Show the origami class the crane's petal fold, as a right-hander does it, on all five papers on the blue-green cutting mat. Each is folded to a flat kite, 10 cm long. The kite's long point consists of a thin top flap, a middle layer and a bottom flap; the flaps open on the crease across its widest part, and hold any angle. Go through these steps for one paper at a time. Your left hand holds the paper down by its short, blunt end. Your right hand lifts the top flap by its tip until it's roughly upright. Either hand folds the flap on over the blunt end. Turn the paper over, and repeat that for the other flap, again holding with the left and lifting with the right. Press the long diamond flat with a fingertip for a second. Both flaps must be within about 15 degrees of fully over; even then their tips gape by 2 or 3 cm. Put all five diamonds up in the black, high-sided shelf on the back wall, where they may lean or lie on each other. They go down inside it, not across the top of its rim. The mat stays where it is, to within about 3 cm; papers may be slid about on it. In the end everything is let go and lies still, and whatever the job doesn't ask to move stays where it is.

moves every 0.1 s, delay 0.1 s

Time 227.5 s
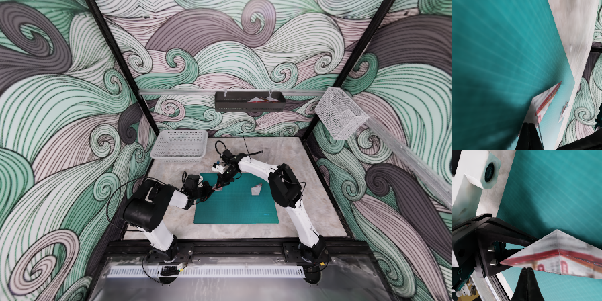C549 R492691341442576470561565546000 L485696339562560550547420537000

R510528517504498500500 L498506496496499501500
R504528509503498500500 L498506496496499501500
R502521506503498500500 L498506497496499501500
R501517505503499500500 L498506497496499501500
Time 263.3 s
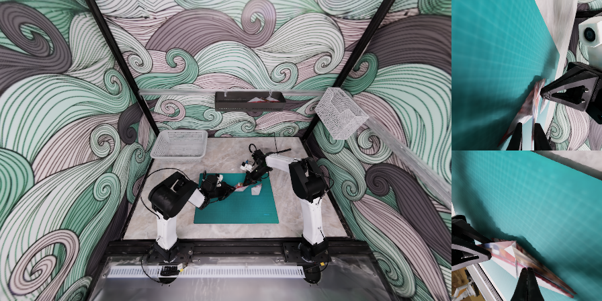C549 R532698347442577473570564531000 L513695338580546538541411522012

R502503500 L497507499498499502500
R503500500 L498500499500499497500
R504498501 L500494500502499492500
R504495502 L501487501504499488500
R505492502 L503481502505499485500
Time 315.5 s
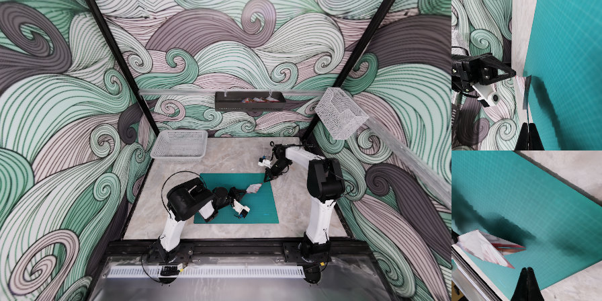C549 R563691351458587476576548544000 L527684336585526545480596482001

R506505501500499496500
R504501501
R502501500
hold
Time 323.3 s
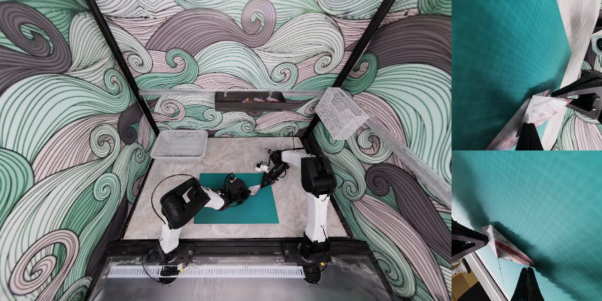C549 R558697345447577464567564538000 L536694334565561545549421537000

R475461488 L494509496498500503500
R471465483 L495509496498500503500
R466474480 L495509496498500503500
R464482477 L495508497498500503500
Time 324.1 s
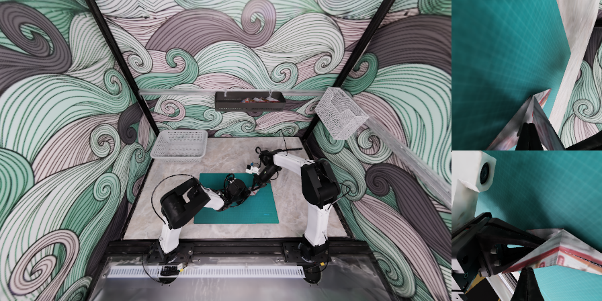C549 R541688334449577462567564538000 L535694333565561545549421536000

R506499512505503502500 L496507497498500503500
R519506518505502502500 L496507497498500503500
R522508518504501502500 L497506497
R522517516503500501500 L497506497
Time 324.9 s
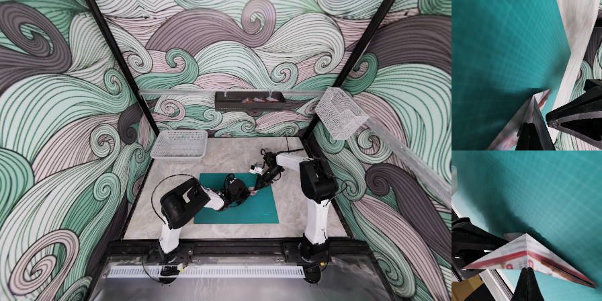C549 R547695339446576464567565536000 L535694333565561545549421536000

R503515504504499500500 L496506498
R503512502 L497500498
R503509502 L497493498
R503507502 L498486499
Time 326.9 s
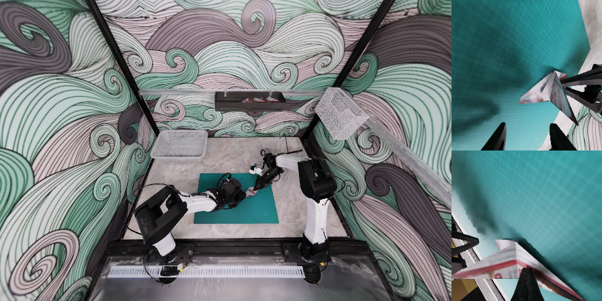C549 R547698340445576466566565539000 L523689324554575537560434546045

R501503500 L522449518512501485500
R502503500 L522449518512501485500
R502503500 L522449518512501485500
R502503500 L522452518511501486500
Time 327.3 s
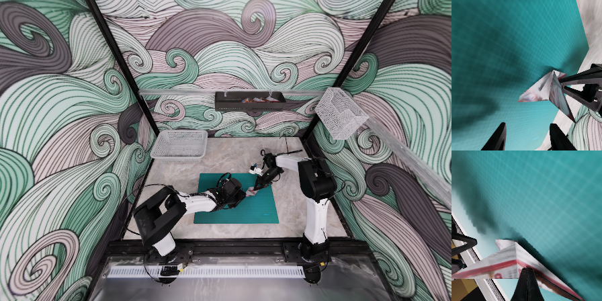C549 R547698340445576466566565539000 L524687324555574538560433545045

R502503500 L518463515509501488500
R502503500 L512478510506501492500
R502503500 L505491505503500495500
R502503500 L503496503502500498500
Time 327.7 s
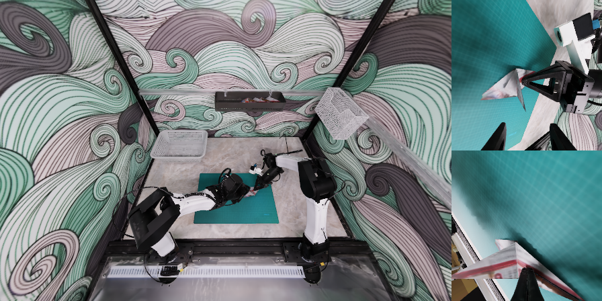C549 R547698340445576466566565539000 L528677328562566543553424539045

R502503500 L501499501
R502503500
R501503500 L499502499
R502503500 L499503499
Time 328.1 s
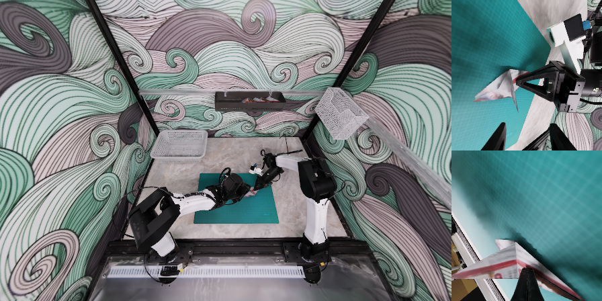C549 R547698340445576466566565539000 L529676329564563544551423537045

R502503500 L499503499
R501503500 L499503499
R502503500 L499503499
R502503500 L499503499
R502503500 L499503499
R502503500 L499503499
R501503500 L499503499
R501503500 L499503499
R502503500 L499503499
R502503500 L499503499
R502503500 L499503499
R502503500 L503510501
R501503500 L507518504
R501503500 L511526507
R502503500 L515528508
R502503500 L509519505502500496500
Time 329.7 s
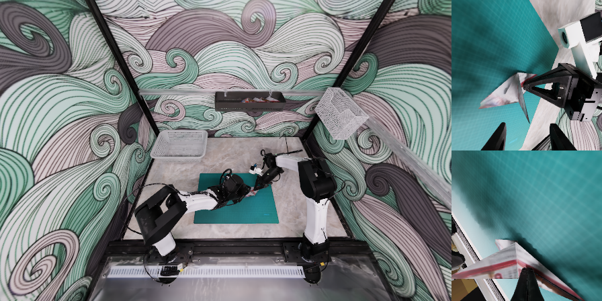C549 R547698340445576466566565539000 L530683329562566543553425539045

R502503500 L503509502505500492500
R502503500 L498505500506499490495
R502503500 L498509498506500489495
R501503500 L501509502506499489490
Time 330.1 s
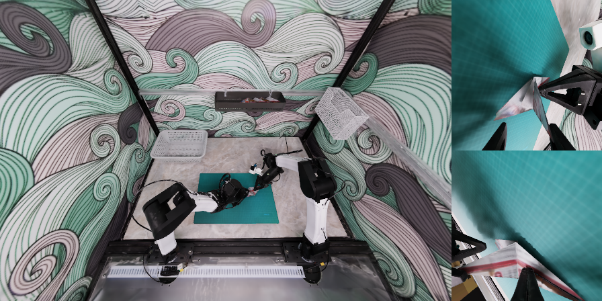C549 R547698340445576466566565539000 L528689328564563544551423537042

R501503500 L504508504506499490490
R502503500 L505504505505499490490
R502503500 L505499505504499492491
R502503500 L503501504503499493490
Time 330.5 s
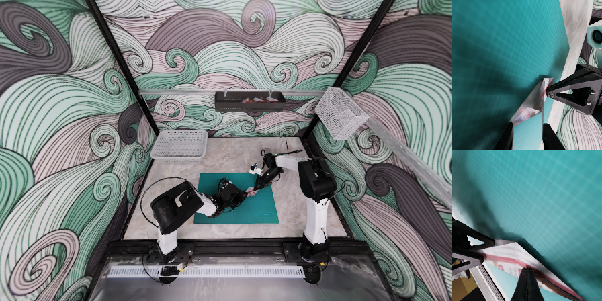C549 R547698340445576466566565539000 L528694328568557547546418533028

R502503500 L502503503502499494490
R502503500 L501506503502499494490
R501503500 L501508502501499494492
R501503500 L500508502501499495500
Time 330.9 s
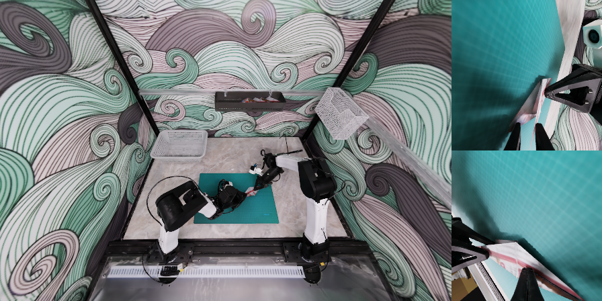C549 R547698340444576466566565539000 L529694328570552549542414530014

R502503500 L499509501
R501503500 L497509500
R502503500 L497509500497499500500
R501503500 L497509499497499501500
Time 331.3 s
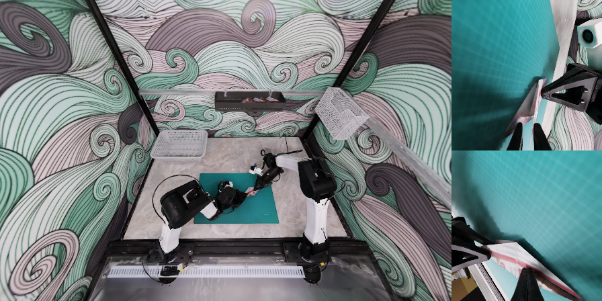C549 R547698340444576466566565539000 L529695329572548550539412528011

R501503500 L497509499497499501500
R502503500 L496509499497499501500
R501503500 L497509500497499501500
R502503500 L497509499497499501500
R502503500 L497508499497499502500
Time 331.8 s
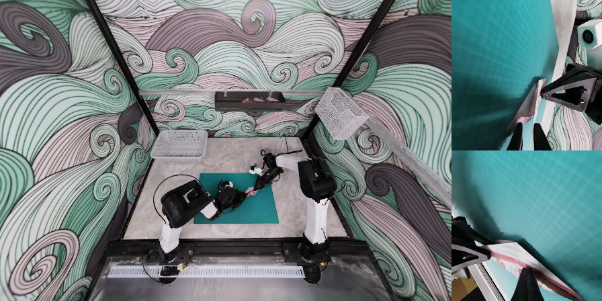C549 R547698340444576466566565539000 L530695329573547550537412528011

R502503500 L497508498498499503500
R501503500 L496508498498500503500
R502503500 L496508498498500503500
R502503500 L497508498498500503500
R502503500 L497508498498500503500
R501503500 L497507498498500503500
R502503500 L497507498498500503500
R502503500 L497506499
R502500501 L499500500502500497500
R503497502 L500493501504500493500
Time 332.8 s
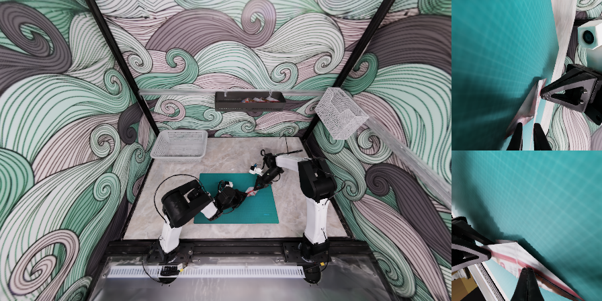C549 R547698340444576467566565539000 L530695329573546550537411528011

R504494503 L501488502507500489500
R504492503 L502481503508499485500
R504492503 L502482503507499488500
R503492503 L502482503506500490500
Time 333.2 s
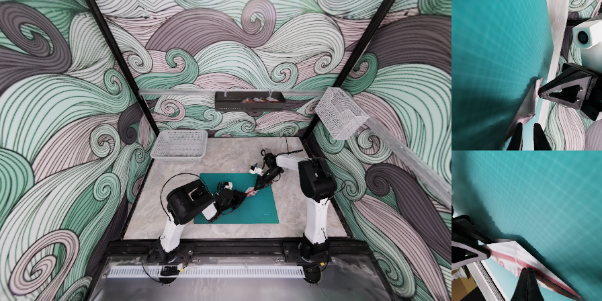C549 R548698341445576467566564539000 L530695329576540551531408525011

R502493502 L502483503504500493495
R501493502 L503484503504500494495
R501493502 L503484502504500494495
R500493502 L503486502504500495500
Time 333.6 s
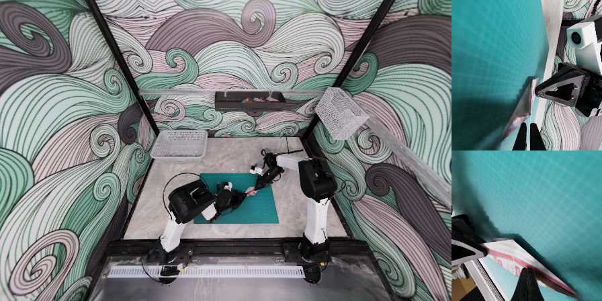C549 R549698341446577467567564539000 L530694329577536552528407523003

R500493502 L502489502503500496500
R498493501 L502491502502500497500
R497494500 L502491502502500497500
R497495499 L503491501502500497500
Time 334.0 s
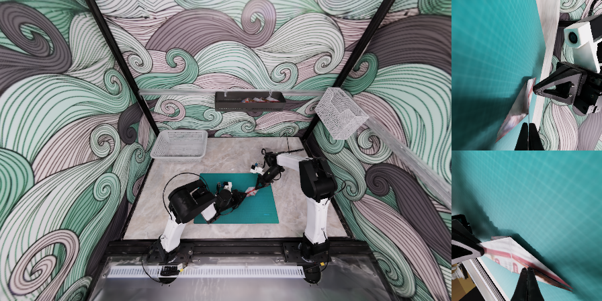C549 R550697341447578467568562540000 L530693329578535552526406523001

R508489506 L502488501502500497500
R519482514 L502484501502500497500
R525480517 L502482501502500498500
R531483516 L501472501503502497500
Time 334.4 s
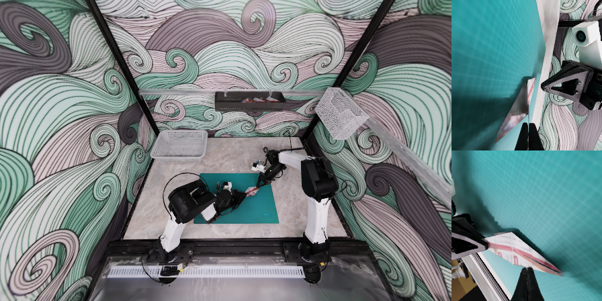C549 R553693345446578468567562540000 L529693329578535552526406523001

R533487511497498500500 L500462502504504495500
R533490509496497499500 L501455502505506493500
R526488505496503505500 L503448503506508492500
R517486499496509511500 L503445502506511493500
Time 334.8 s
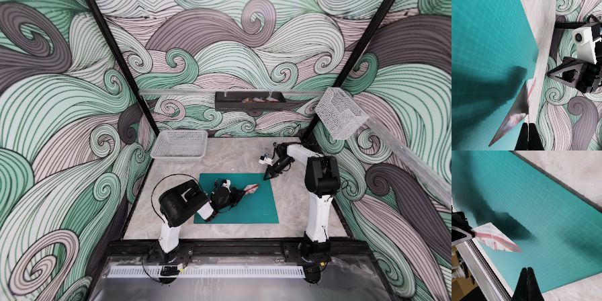C549 R563688353444578471567563539000 L527687330578533552524406523001

R509483496496514516540 L504442505506512493500
R501479497497517520540 L505439507507513492500
R496472499500518522523 L508438510507514492500
R493465504504520523500 L508440509507515492500
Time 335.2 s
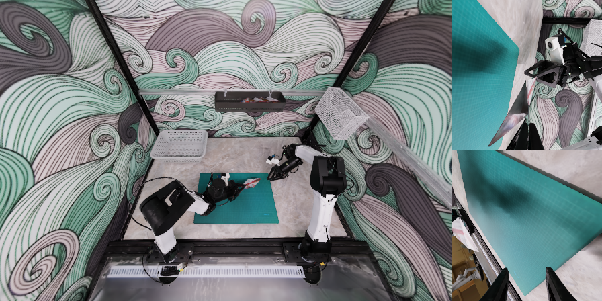C549 R569687351432569473564573525040 L526674334583528547521404521001

R492462506505521523500 L508453504506512494500
R492462507505522523500 L508466498506509495500
R491464507504522523500 L508476493505507497500
R491465506504523523500 L507478495506505497500
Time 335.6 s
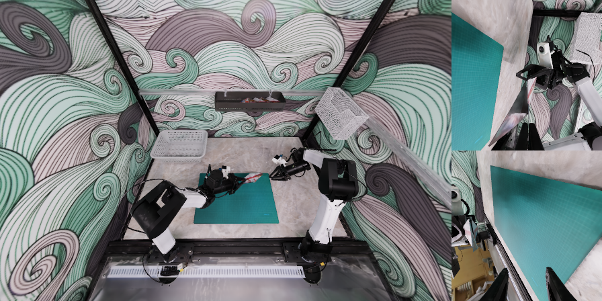C549 R568681349417554489553584514040 L526667337587525541519404519001

R490465505504523523500 L507475497507504496500
R490464505505523524500 L507473498508504495500
R490464506506522524500 L507474499508503495500
R491465506507522524500 L505479500506502496500
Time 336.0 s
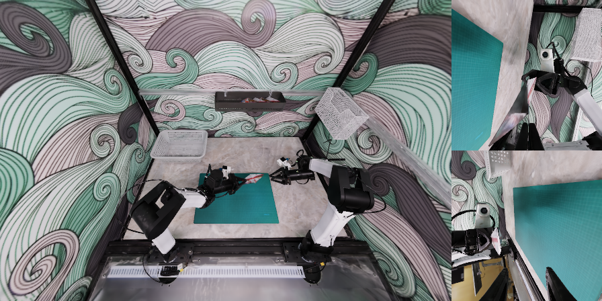C549 R564675346408539509539592501040 L526665336589524539519403518001

R491466506507520523500 L503488500504501498500
R492466507508518521500 L501494500
R492466504509516520500 L501497500
R491467499509514519500
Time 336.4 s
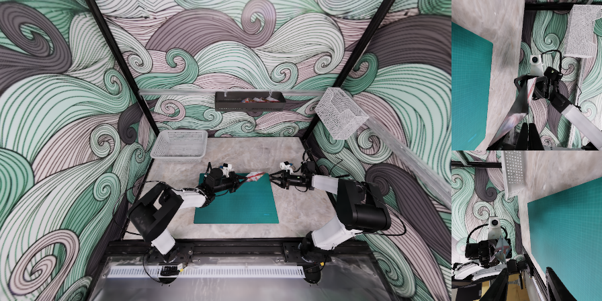C549 R562673345407526526524597492040 L527662337589521539517402514001

R491465495510513518500
R489463492511512517500
R489463490512512515500
R490465491512513514500
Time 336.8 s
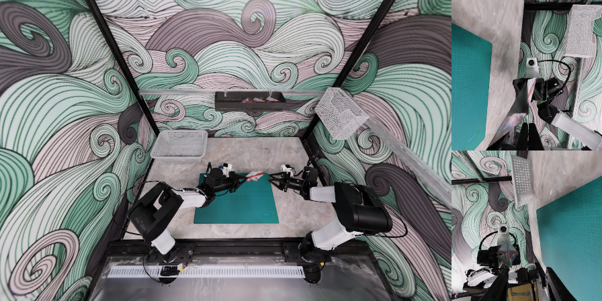C549 R560672344408516536512599488040 L527661337590521539517402513001

R493469494512511511500
R496472498511508508500
R499473502512505505500
R500476503511503503500
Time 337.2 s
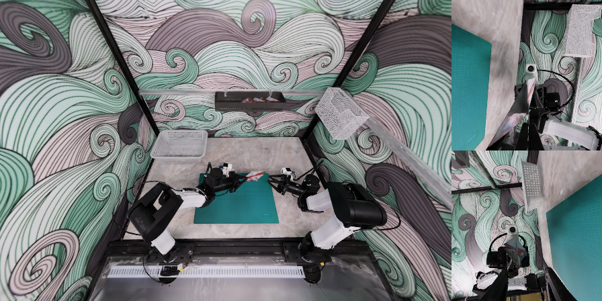C549 R558669342410507543503599489040 L527661337590520539517402513001

R499483501509502502500
R499488500507502501500
R498490499506502500500
R498491498506501500500
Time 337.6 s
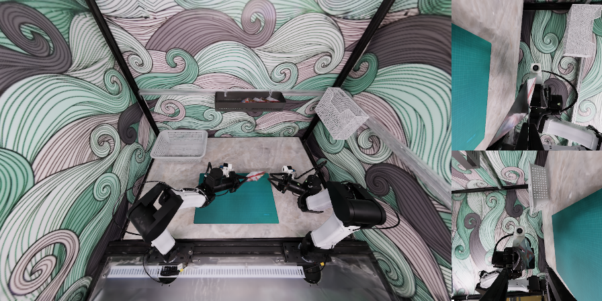C549 R558666343411504545501600493040 L527661337590520539517402513001

R498492498505500500500
R500492499505500500500
R500495500504500500500
R500497500
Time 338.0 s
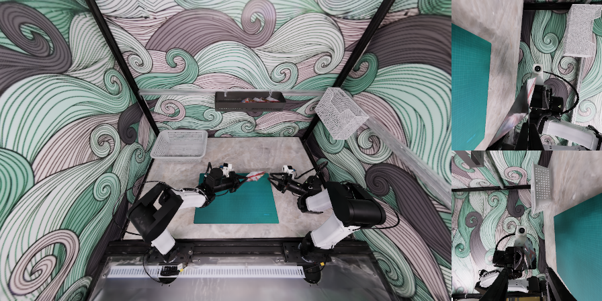C549 R558665343411502545500600497040 L527661337590520539517402513001

hold
hold
hold
R500502500
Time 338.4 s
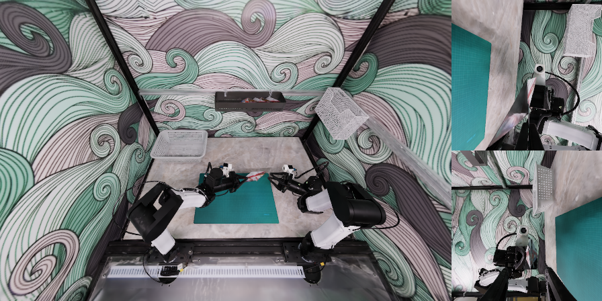C549 R558664343411501545500600499040 L527661337590520539517402513001

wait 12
R490500505
R481500510499499500500
R473499516500499500495
R474497522501500500495
R485496519502502500490
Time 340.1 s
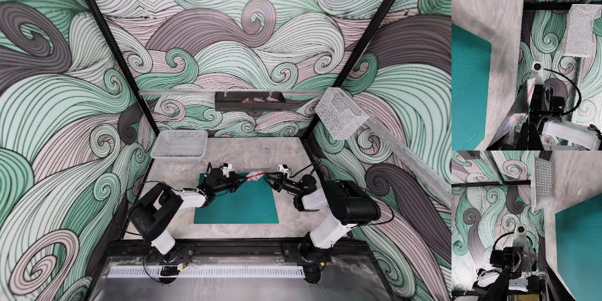C549 R551665344409502542501600497037 L527661337590520539517402513001

R495497514501503500490
R501497509501503500490
R502496507501502500490
R501495506502502500490
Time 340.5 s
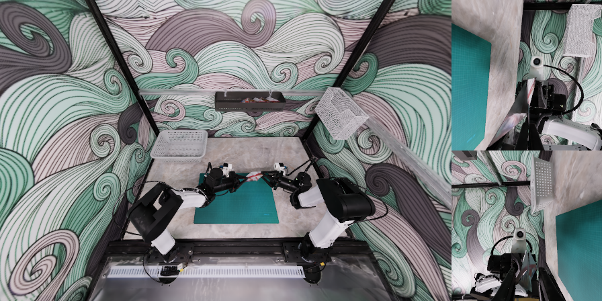C549 R548665347409502542501600496022 L527661337590520539517402513001

R501495505502501500490
R501495504503501500492
R501496503502501500494
R501497501502500500495
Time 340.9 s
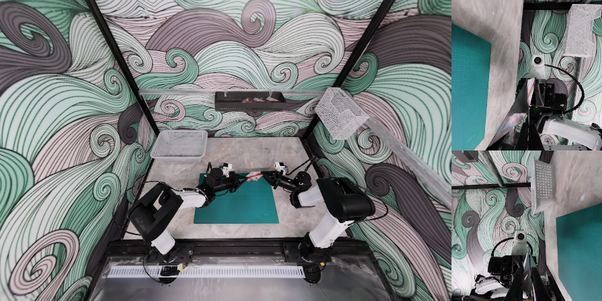C549 R548665348410502543501600497007 L527661337590520539517402513001

R500498500501500500495
R500498500
R500498500 L500504500
R500498499 L500504500
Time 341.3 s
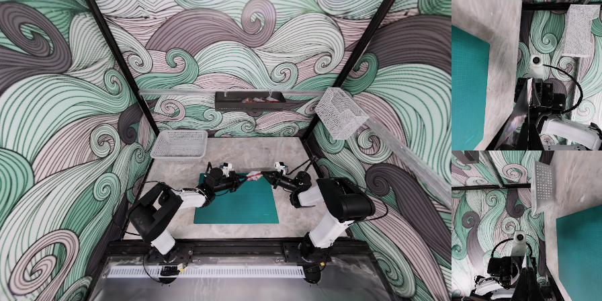C549 R548665348410502544501600497000 L527660337590520540516402513001

L500503500
R500498500501500500505 L500503500500500501511
L500503500500500501511
L500503500500500501508
L500503500
L500503500
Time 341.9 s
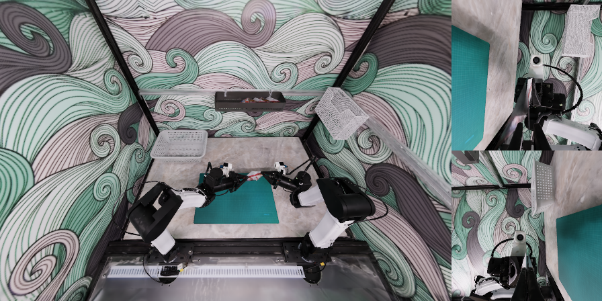C549 R548665348410502544501600497000 L527660337590520540516402513011

L500503500
L490503496
L480503492
L471503489
L467500487
L466501488
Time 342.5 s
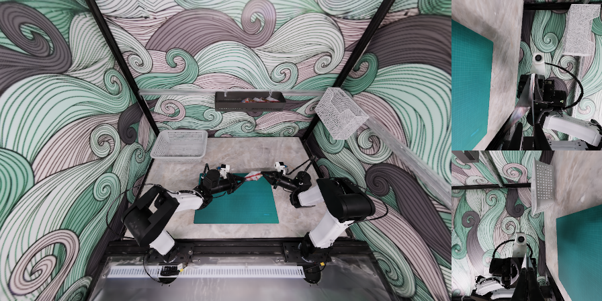C549 R548665348410502543501600497001 L523661334589520540516402512011

L467503486
R507488508500504500500 L477504488
R513477516500508500500 L488503491
R517471522499510500500 L495502494
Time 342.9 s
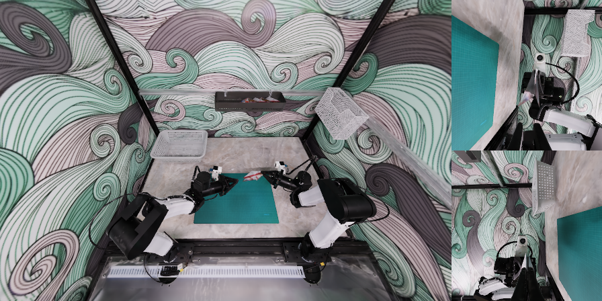C549 R548662349410501544501600499001 L514660332589520541516402512011

R516471527497512500500 L496503495
R512479529493513500500 L496503496
R508482530491513500500 L496503496
R505482531490514500500 L496501497499501500540
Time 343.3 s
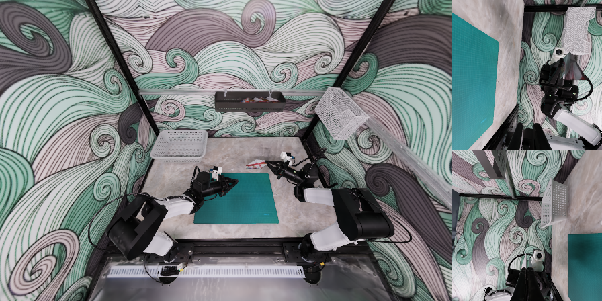C549 R552648357416497554500600506001 L514661331590520540516402512011

R504480532491514500500 L497499498499501499540
R501481531491514500500 L499497499500500499540
R500481531492514500500 L500497499500500500540
R499481531492515500500 L500497500500500500531
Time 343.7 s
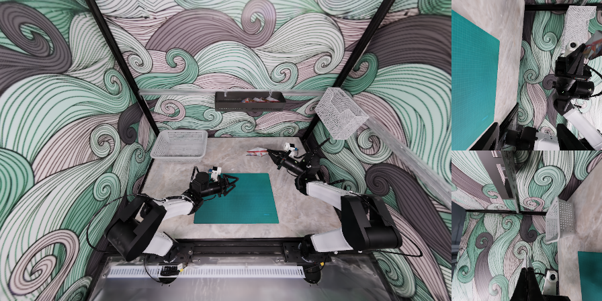C549 R552637366423497564500600504001 L513661331590520539516402513069

R499479531492515500500 L500497500500500500512
R499477530493515500500 L501497500
R500476530493515500500 L501497501
R499477530493515500500 L501495501
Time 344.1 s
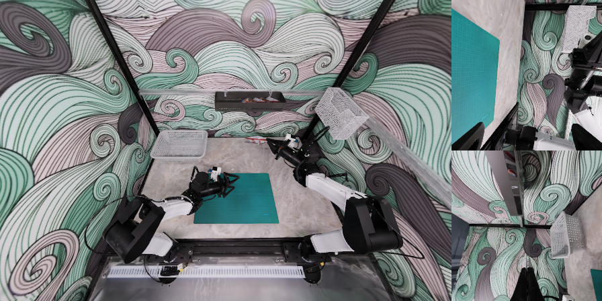C549 R551626375432498573500600503001 L513660330590520539516402513090

R498478530493515500500 L501495502
R498480531493515499500 L501494502
R498486533491515499500 L501493502
R497491534490515499500 L502494502
